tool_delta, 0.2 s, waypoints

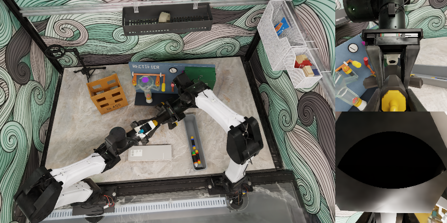R -34 806 379, -72 66 -22, 56 35 -75, 34. L -61 787 350, 77 13 63, 55 37 -75, 34. Camera 992, -1 89 46, 100 1 0

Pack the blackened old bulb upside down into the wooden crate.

R500500500500501500511 L498501500500499500491
